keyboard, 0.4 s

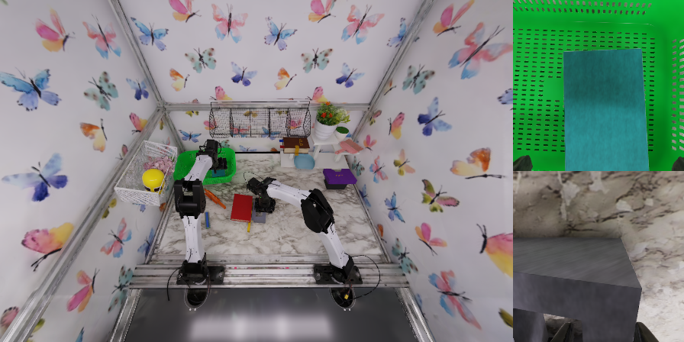R 44 855 418, 0 100 -2, 99 0 -10, 39. L -243 767 669, -9 87 49, 98 1 17, 95. Camera 888, 0 77 64, 100 0 0

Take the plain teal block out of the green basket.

R> x7
